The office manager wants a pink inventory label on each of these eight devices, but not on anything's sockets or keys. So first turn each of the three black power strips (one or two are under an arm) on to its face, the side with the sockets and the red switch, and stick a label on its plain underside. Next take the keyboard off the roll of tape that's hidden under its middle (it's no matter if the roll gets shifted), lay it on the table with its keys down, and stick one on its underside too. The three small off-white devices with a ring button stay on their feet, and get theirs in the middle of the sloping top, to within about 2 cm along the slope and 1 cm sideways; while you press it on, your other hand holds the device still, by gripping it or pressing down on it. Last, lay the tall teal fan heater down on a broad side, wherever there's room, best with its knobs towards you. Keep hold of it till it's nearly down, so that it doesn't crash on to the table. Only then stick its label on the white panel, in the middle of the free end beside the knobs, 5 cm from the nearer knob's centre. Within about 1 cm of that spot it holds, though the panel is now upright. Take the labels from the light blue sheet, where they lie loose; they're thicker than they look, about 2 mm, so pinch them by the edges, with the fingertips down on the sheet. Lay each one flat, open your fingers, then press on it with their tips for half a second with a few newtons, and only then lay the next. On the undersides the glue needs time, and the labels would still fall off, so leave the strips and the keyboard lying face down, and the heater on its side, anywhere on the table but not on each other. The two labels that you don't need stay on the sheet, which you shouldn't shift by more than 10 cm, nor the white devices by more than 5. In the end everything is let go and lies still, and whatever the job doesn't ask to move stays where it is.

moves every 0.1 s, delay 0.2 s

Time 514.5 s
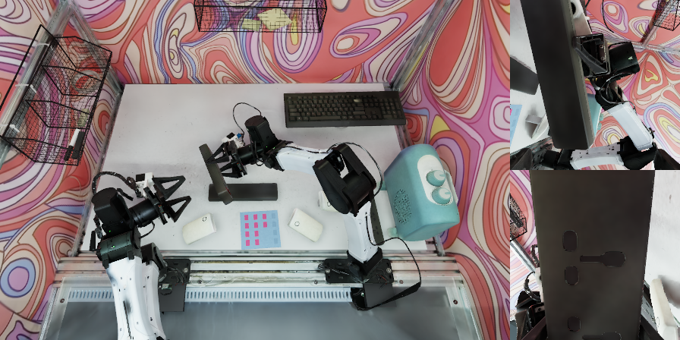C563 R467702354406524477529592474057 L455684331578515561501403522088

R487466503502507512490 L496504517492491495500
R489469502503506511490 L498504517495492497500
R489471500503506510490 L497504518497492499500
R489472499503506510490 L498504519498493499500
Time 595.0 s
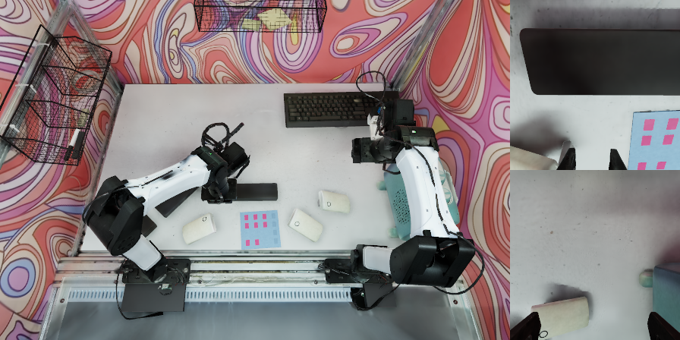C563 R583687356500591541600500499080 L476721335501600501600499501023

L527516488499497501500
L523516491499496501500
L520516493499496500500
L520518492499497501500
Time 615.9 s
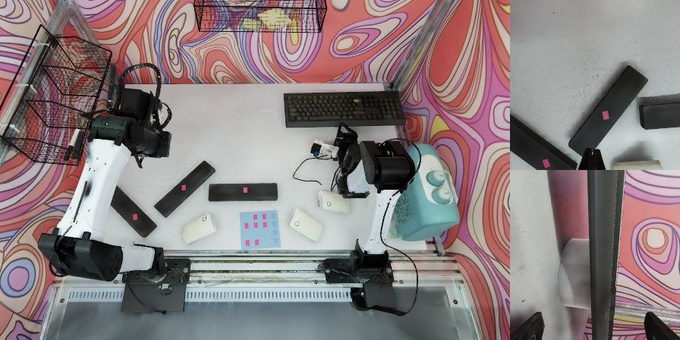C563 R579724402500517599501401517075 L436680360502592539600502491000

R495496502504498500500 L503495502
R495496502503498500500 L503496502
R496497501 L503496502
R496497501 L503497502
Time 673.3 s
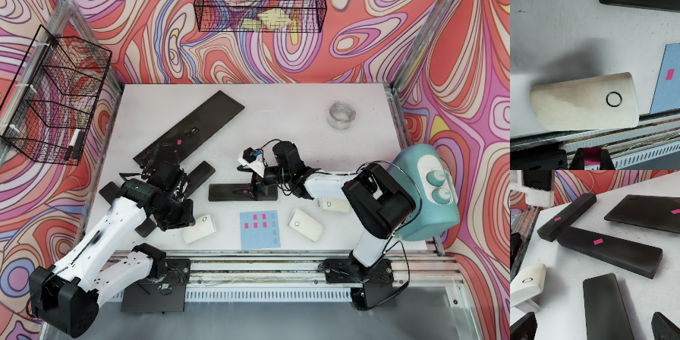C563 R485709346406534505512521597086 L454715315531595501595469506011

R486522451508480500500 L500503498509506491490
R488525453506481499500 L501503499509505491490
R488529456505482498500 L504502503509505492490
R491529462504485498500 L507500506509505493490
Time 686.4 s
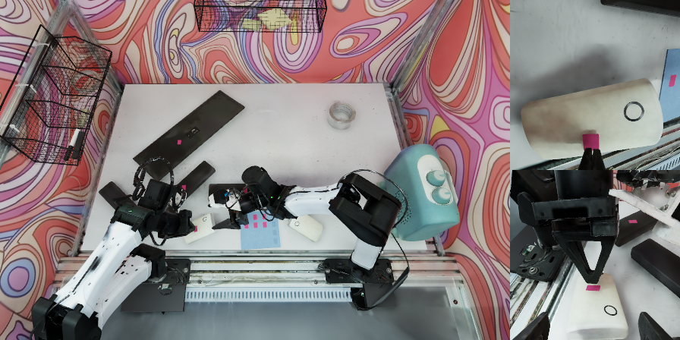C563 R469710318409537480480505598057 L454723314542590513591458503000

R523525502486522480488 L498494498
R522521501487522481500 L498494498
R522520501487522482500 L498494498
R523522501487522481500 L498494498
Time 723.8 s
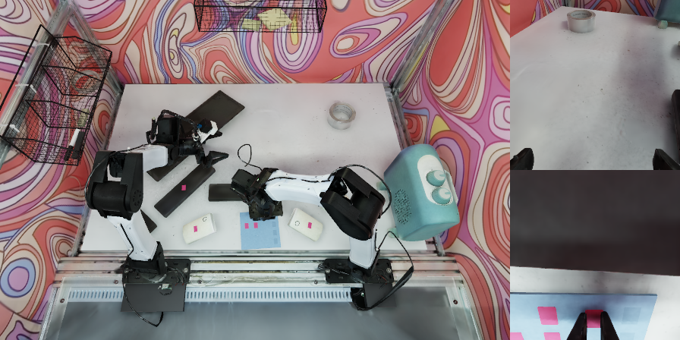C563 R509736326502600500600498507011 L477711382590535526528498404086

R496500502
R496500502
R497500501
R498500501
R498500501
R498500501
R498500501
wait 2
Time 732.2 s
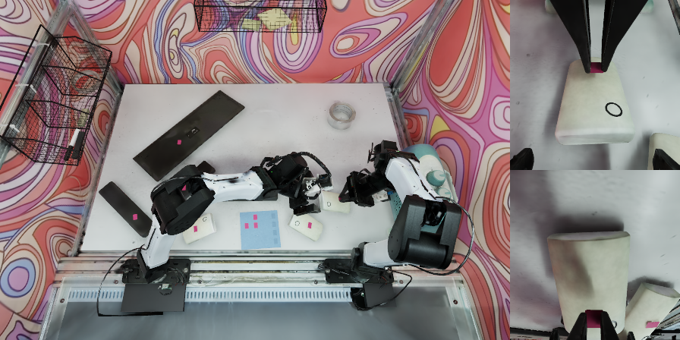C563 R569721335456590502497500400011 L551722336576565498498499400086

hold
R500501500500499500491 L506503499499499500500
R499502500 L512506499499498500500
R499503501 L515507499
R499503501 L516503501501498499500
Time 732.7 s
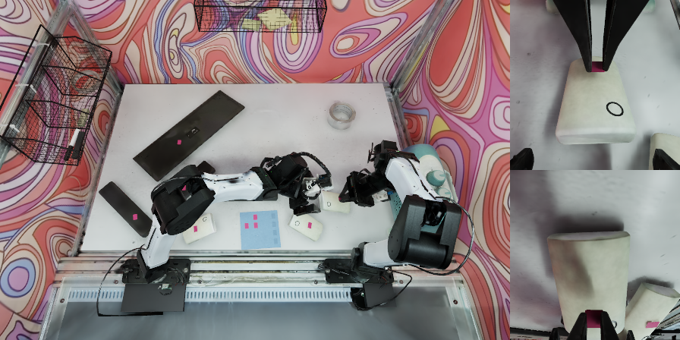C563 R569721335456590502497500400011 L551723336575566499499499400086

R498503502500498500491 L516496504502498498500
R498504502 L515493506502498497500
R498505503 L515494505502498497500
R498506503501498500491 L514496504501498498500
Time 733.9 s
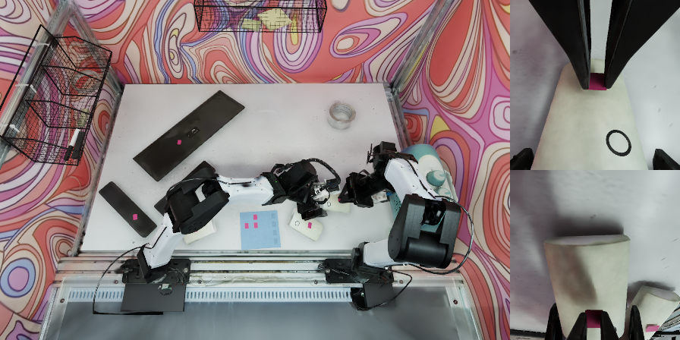C563 R569722335456590501498500400011 L557729335574567501502498400086

R499502502 L505494502501500499469
L504494501501500499469
L503496501500500499484
L500499500500500500491
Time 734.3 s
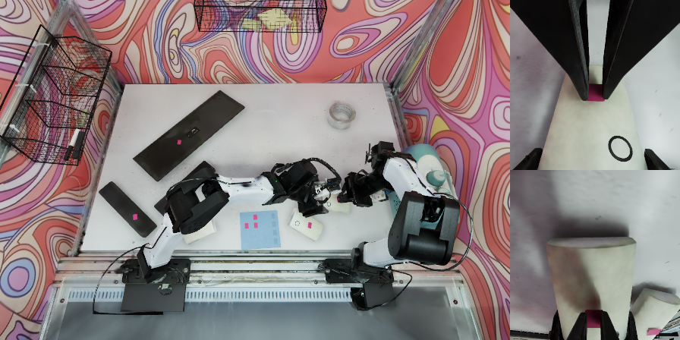C563 R569723335456590501500501400011 L559727336575566501503499400068

L500499500500500500491
L500499500500500500491
hold
hold
L501498500
L501498500
L501498500
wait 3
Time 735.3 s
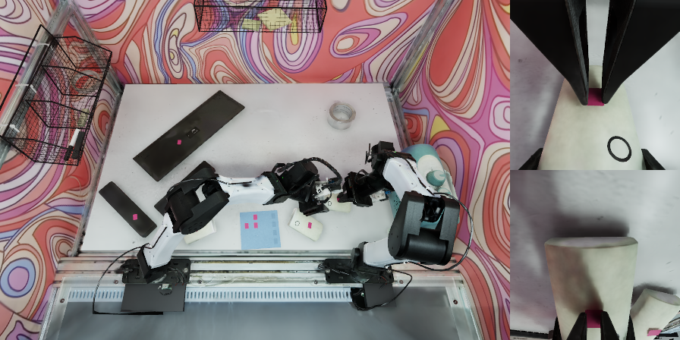C563 R569723336456590501500501400011 L559727336575566502503499400065

R499501500
R498502500
R498503500
R498504500
R499504501
R498504501
R500500500500500500491 L501498501
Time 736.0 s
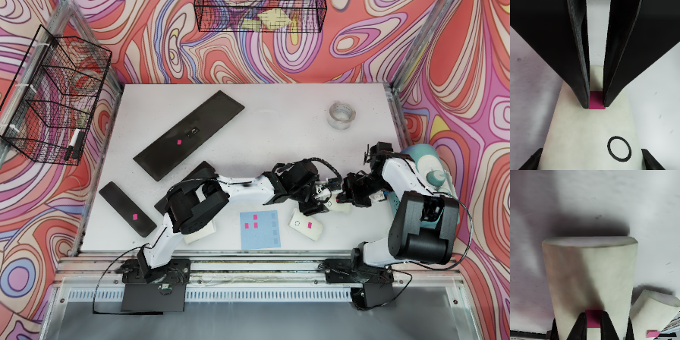C563 R568724335456590500501501400011 L559727335575566501503499400065

L501498501
R500499500 L501498501
R501498500 L501498501
R501497500 L501498501
R502496500 L501498501
R502496500 L501498501
R502495500
R502495500
R502495500500500500514 L501498500
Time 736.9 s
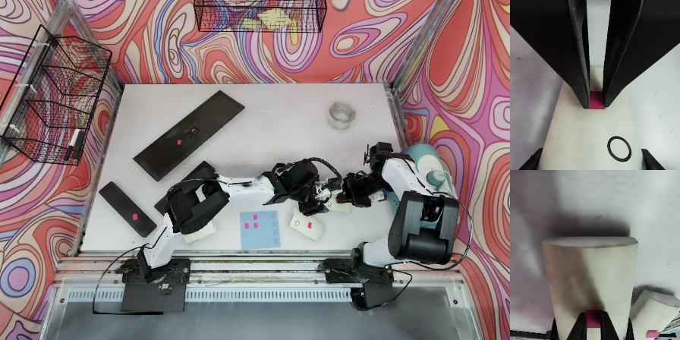C563 R568724335456590500501501400011 L559727335575566501503499400065

R503495500500501500512
R502495500500501500509
R502495501
R502496502
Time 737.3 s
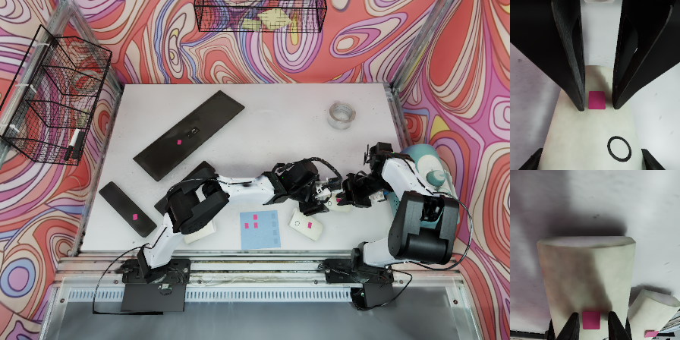C563 R568724335456590500502500400022 L559727336575566502503499400065

R502497502
R503493502
R505489502
R504491501
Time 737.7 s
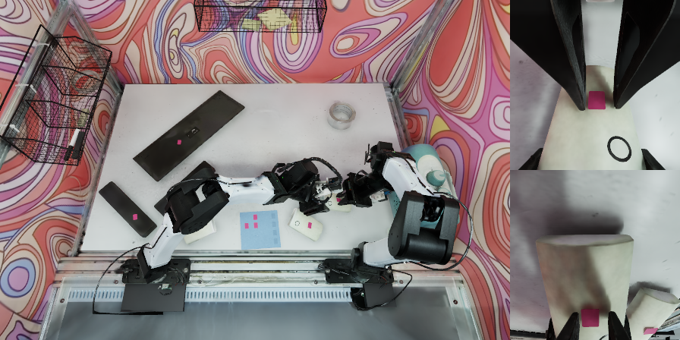C563 R568723335456590499501500400022 L559727336575566502503499400065

R503495500
R500499497
hold
hold
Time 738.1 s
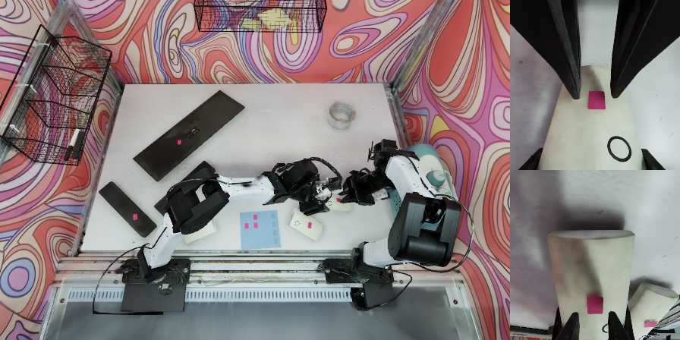C563 R569721335456590501501501400022 L559727336575566502503499400065

hold
hold
hold
hold
hold
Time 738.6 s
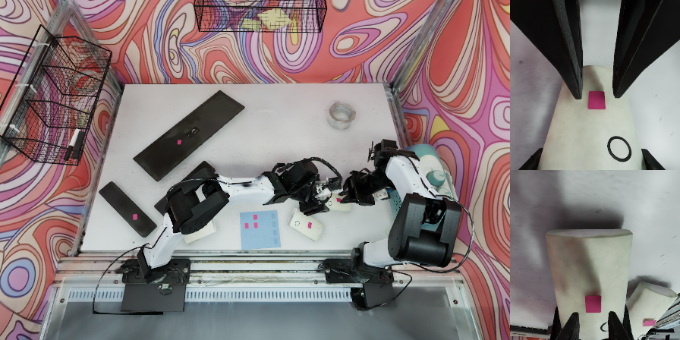C563 R569720335456590501501501400022 L559727336575566502503499400065

hold
R500501500499500500479
R500502500499500500479
R500502500499500500494
R500502500
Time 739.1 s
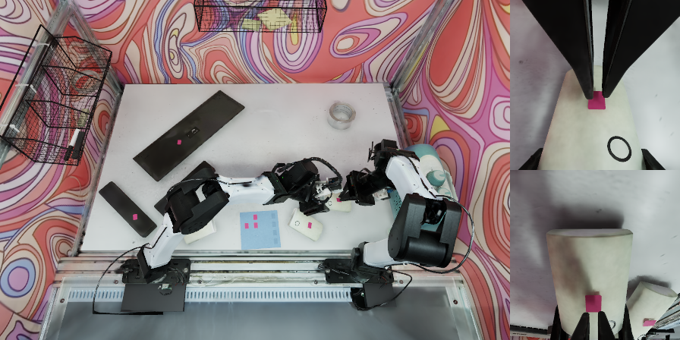C563 R569720335456590501501501400003 L559727336575566502503499400065

R500502500
R500502500
R496509500
R494513499
R493515499
R492514500
R494510503
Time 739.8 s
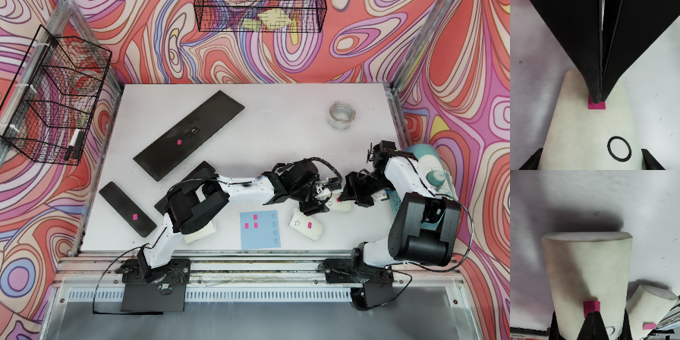C563 R568722335456590500501500400000 L559727336575566502503499400065

R496508503 L501498501
R496507503 L501498501
R497507503
R497507503
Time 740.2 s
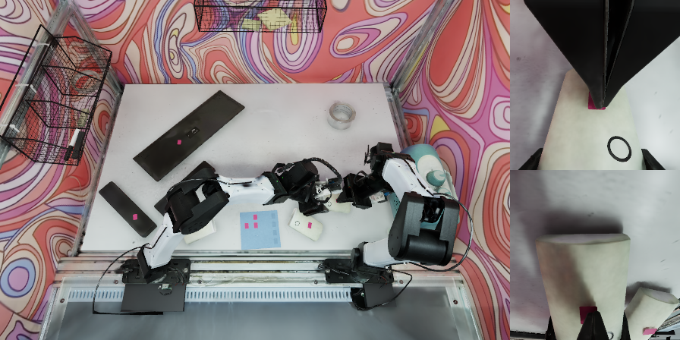C563 R568723334456590499501499400000 L559727335575566501503499400065

R497506503 L501498501
R497506503 L501498501
R497505503
R497505503
R498505503
R498504503
R498504503
R498504503
R498503503
R498503503
R498503503
R500500500500500500500
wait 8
L501496500500500499522
L501493500500500499522
L500494500500500500515
L497499498
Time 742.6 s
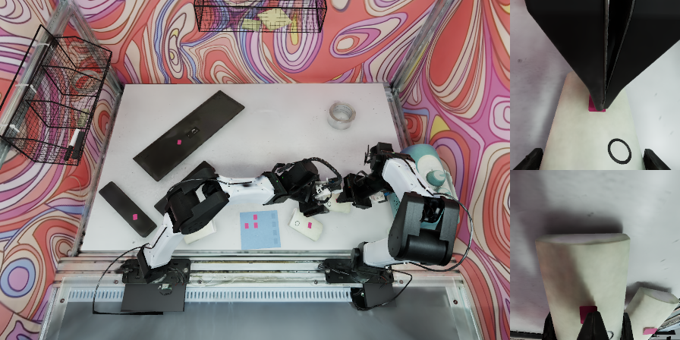C563 R568723334456590499500499400000 L559727336576565502503500400078

L496501498498500503500
L496502498498500503500
R504492500 L495502498498500503500
R508483500 L496503497498500503500
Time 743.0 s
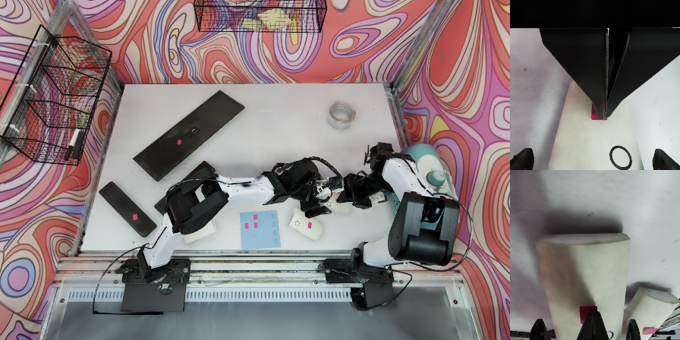C563 R568723334456590499500499400000 L560725336577563502503501400086

R511469498501498495500 L493495497498500503500
R512458497501496491500 L490488498498500503500
R510460493501495490500 L491486498
R506461487500493485540 L483478500498499503500
R502463481498491480540 L475475503498496504500
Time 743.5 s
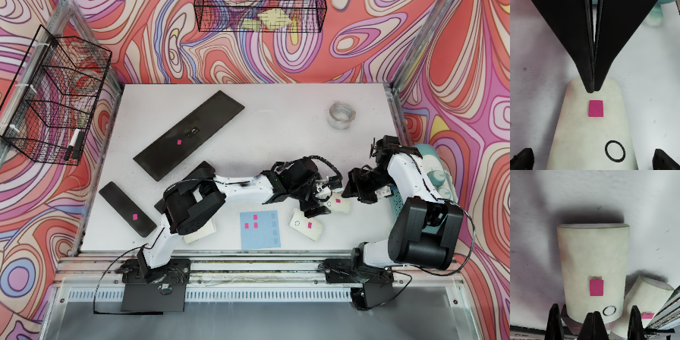C563 R571715336460592501501502400000 L559722335577564502502500400086

R504462483499490479540 L463479509497493505500
R509463487501492479521 L455486514496489506500
R514470488501495481513 L453502514495488509500
R518474490502494483500 L452513515493486511500
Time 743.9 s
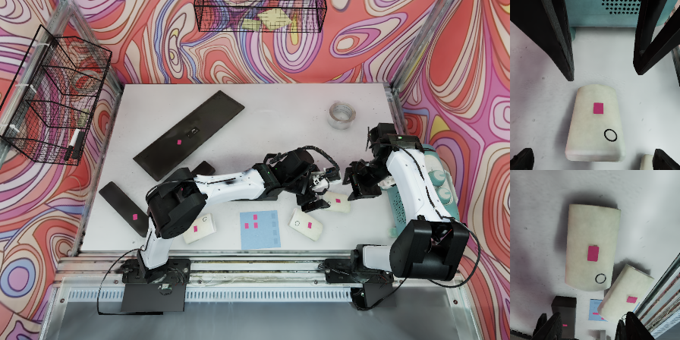C563 R570703334475597500513504401052 L554709337579562504505501400086

R522474493504492485500 L451518516493484511500
R525472497507490486500 L448517519493483511500
R520478498506491490500 L460515515495486509500
R522479500506490491500 L460513515495486509500
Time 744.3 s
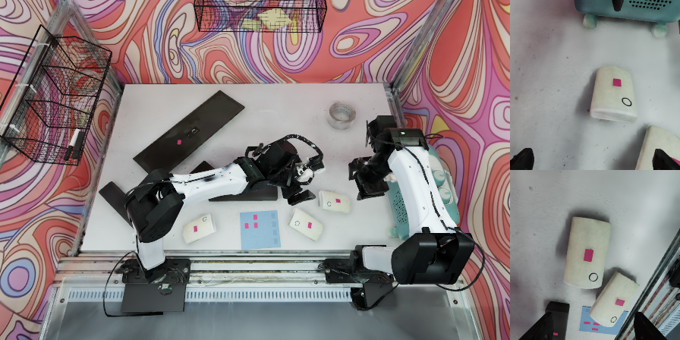C563 R573695333489599502520504402060 L542706342575565511516497401086

R525479502507489492500 L458514515495485509500
R529475505509486491500 L450515517493483510500
R523479504508488492500 L458514515494485509500
R523479504508486492500 L458513514494485509500
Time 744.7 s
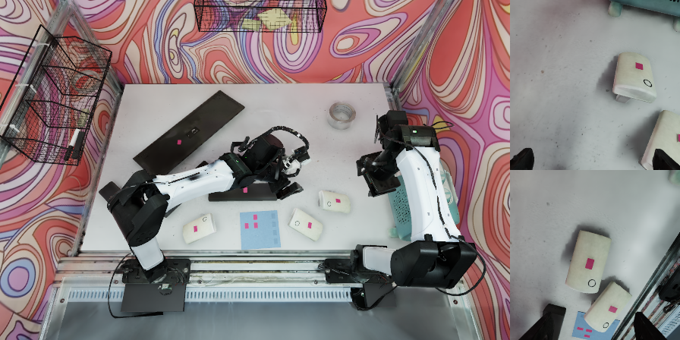C563 R579689333496600507529508404060 L531704347571568518529496404086

R524478504509486492500 L456515513494485510500
R528474506511485492500 L448516515493483510500
R522478505509487493500 L456516513494486509500
R521477505509486493500 L457515512494486509500
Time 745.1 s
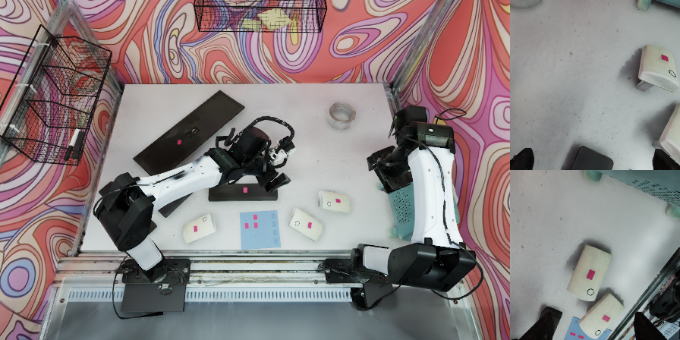C563 R586684335500599514539513409060 L521701353566570525541494409086

R522477506509485493500 L456515511493486510500
R526473508511484492500 L449515514492484510500
R519478508509486494500 L457515510493486509500
R518479509509485494500 L457515510493486509500
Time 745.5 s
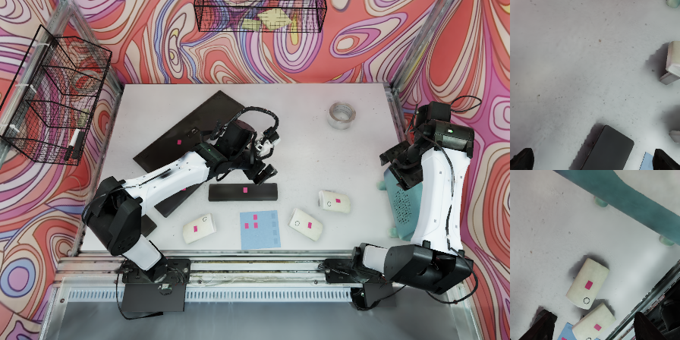C563 R594678336504598522549517415060 L510700359560573532553493415086

R519479510509484494500 L456515509493486509500
R524476512511484494500 L450513513492484510500
R518480511509486494500 L458512510493486509500
R517480511510485494500 L459510510493486508500
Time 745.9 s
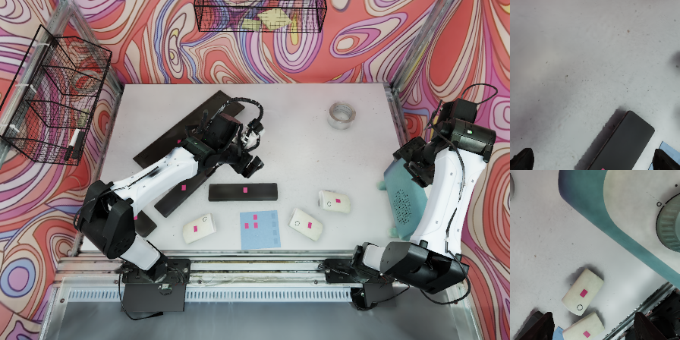C563 R600672336506596529559520422060 L499699364553576537563493423086

R518479512510484494500 L458506511494486508500
R523475513512483493500 L452503516494483507500
R518479511510485494500 L461503512495486507500
R517482507510482491500 L475505505496491506500
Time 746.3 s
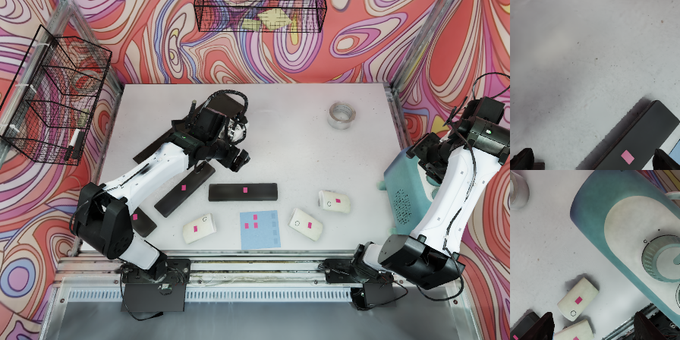C563 R607667338506593536568522430060 L487699368545580540573493432086

R519483503510478489500 L487509499496495505500
R521487496510475486500 L491509498496497504500
R520490492510473484500 L492508498497497504500
R515497488509471482500 L492508499497497504500
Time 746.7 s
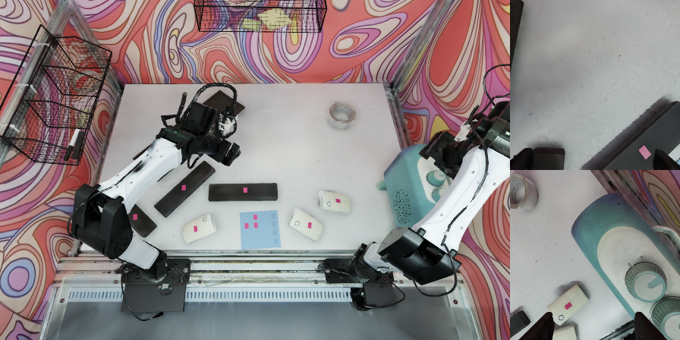C563 R614663337507590542578522441060 L481698371540582542578494438086

R512501485508470480500 L492508499497497504500
R509505490508473481500 L494507499498498503500
R508507497508476483500 L495506500498498502500
R508509503507480486500 L497505501
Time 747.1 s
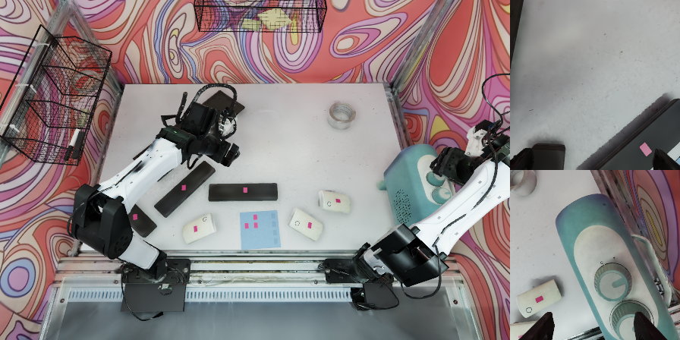C563 R619665330507588547591514460060 L480699371538583541579494439086

R509505505507485488500 L498504501
R508502508507490490500 L499504501
R506500510507493492500 L500503500
R504500510506496494500 L501503500
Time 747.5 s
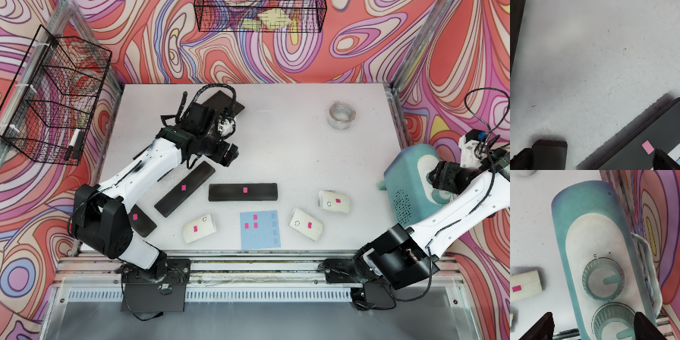C563 R620671327507587549597506476060 L479699371537584541580494440086

R504500510506497495500 L501503500
R504501510506498496500 L501503500
R503501510506498496500
R502498509505498496500
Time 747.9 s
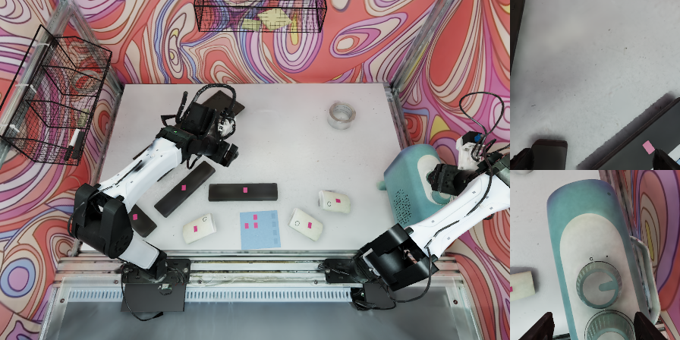C563 R621673328508586550597504478060 L479700371536584541580494440086

R502495509505498496500
R502493508505498496500
R502493507505498497500
R501494506505498497500
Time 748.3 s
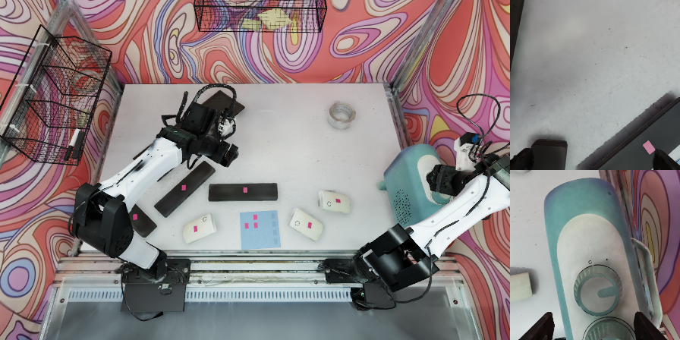C563 R621675329508586551598504479060 L479700371536584540580494440086

R501494506505499497500
R500494505504499497500
R500496504503499498500
R500498503
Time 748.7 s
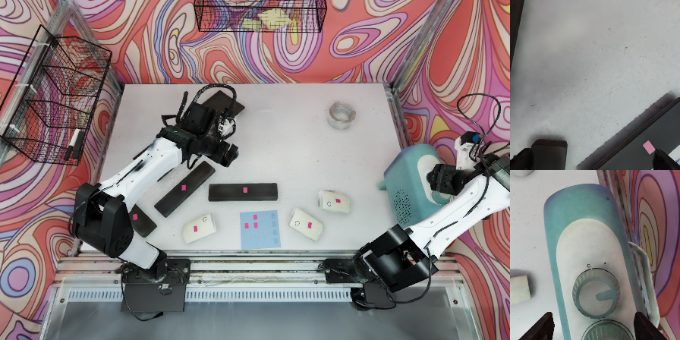C563 R622674329509585552598502479060 L479700371536584540580494440086

hold
hold
hold
hold
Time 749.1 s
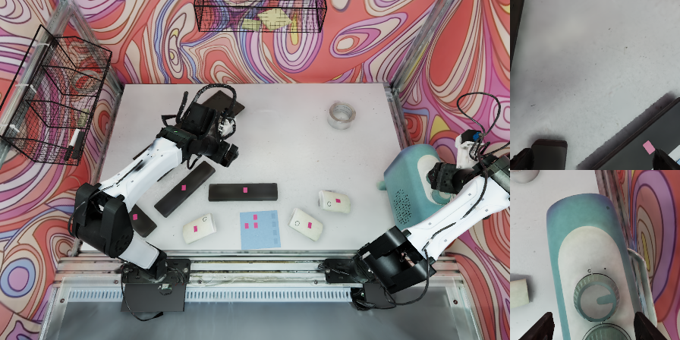C563 R622673330510583554598501480060 L479700371536584540580494440086

R501508504500500501491
R502513507500500501491
R503513508500500500494
R504511507
R506509506
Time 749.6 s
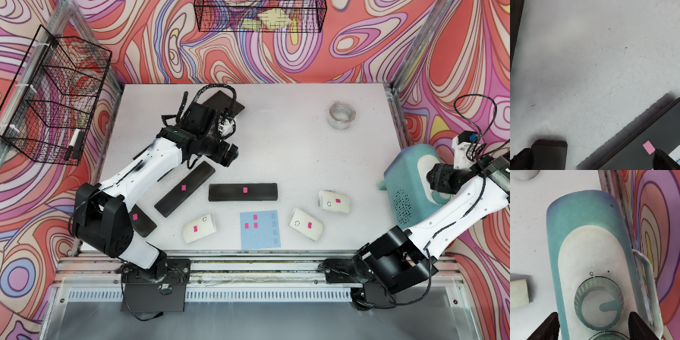C563 R622676331508584554598502481052 L479700371536584541580494440086

R506509505
R506507504
R505506503
R504507501
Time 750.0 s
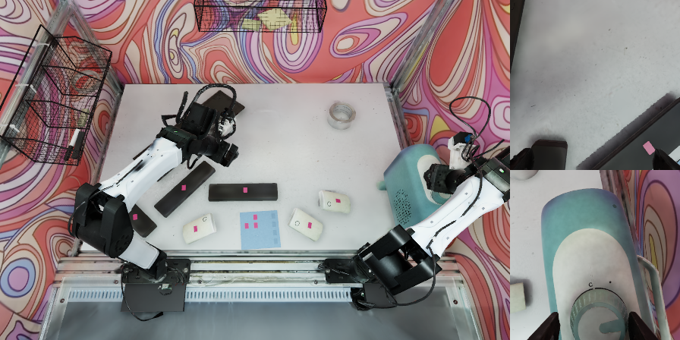C563 R622680334508583555598502482051 L479700371536584541580494440086

R503507500
R503506499
R501506498
R501505497498502501500
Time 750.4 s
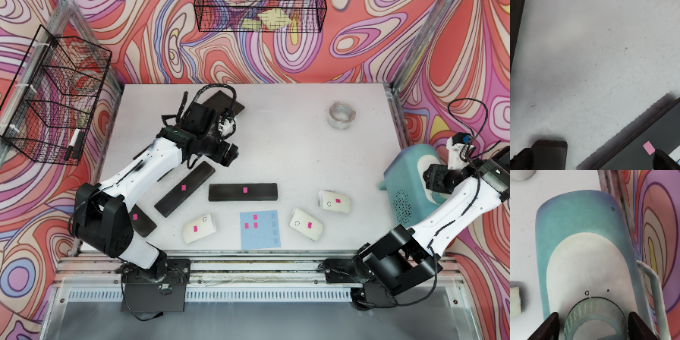C563 R623681335509582556598501482051 L479700371536584541580494440086

R501505497497502501500
R500505497497502501500
R501505497497502501489
R501505497497502501489
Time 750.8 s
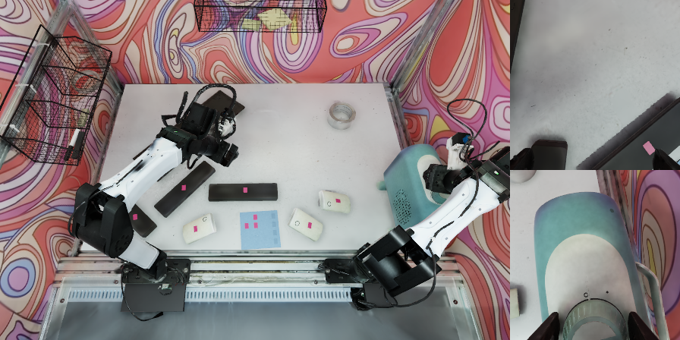C563 R623681335510582556598501482051 L479700371536584541580494440086

R501506496497502502494
R501506495496501501500
R500506496496501501500
R501506496497501501500
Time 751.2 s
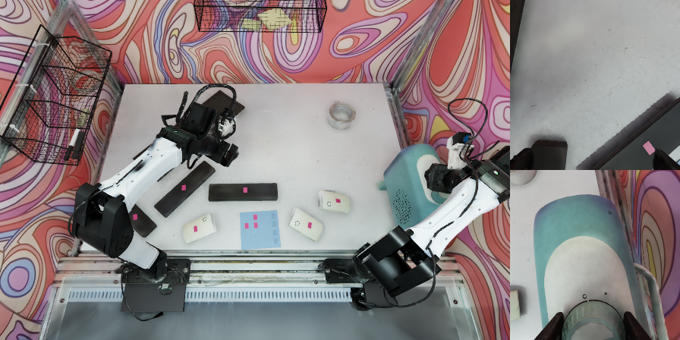C563 R623681335510582557598501481044 L479700371536584541580494440086

R500506496497501502460
R500506496497501502490
R500506496497501501490
R500506496497501501490
R500506496497501501490
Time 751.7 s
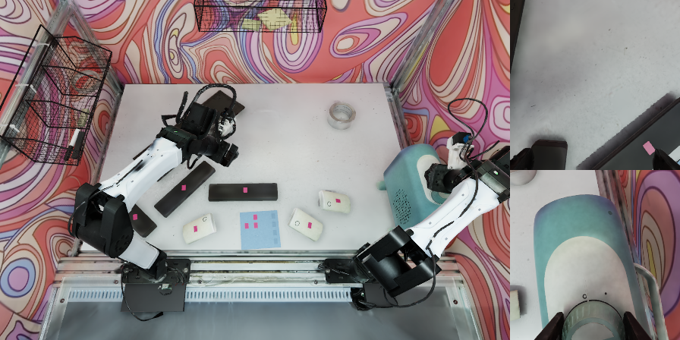C563 R623681335510582557598501481044 L479700371536584541580494440086

R500506496497501501490
R500506496497501501490
R500506496497501501490
R500506496497500501490
R500506497497500501490
R500506497497501501490
R500505496497501501490
R500505496497501501490
R500494497497500501490
R500482497497500501490
R501482497
R500483497
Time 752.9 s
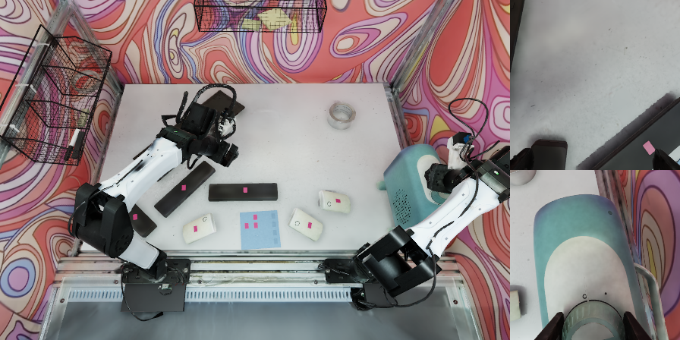C563 R623681335510582556598502481044 L479700371536584541580494440086

R498484497
R499483498503501497490
R499483499503501497490
R499483499503501497490
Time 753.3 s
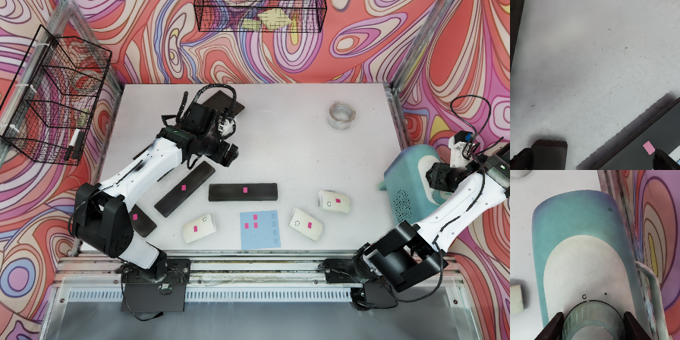C563 R624681335508585553598503480044 L479700371536584541580494440086

R500483500503500497490
R500485502504500497490
R502486505505500496490
R504487507507499496490
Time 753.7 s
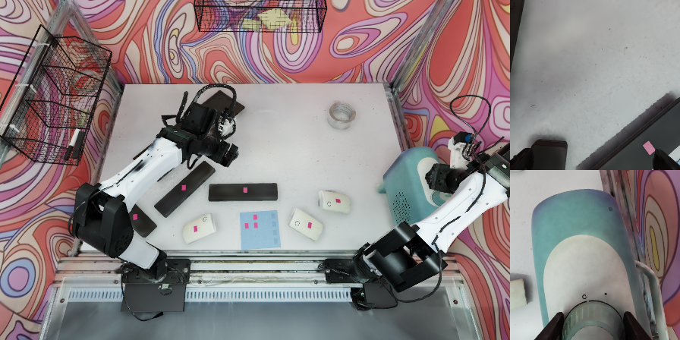C563 R622681333507587550598504480044 L479700371536584541580494440086

R505487508507499496490
R505488508506499496490
R504489509506498496490
R504492508506499497490
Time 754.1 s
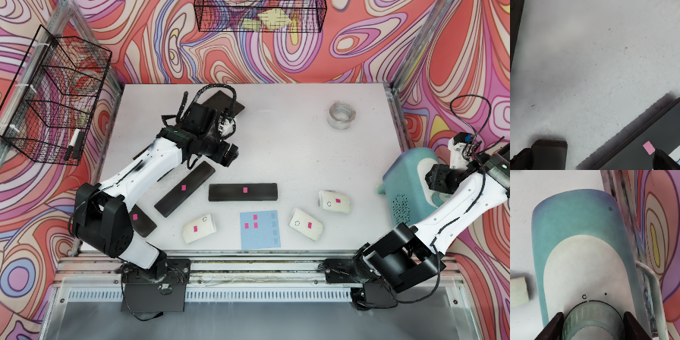C563 R622680332507587549598504479044 L479700371536584541580494440086

R503495507505499498490
R502497505503499499490
R501499504
hold
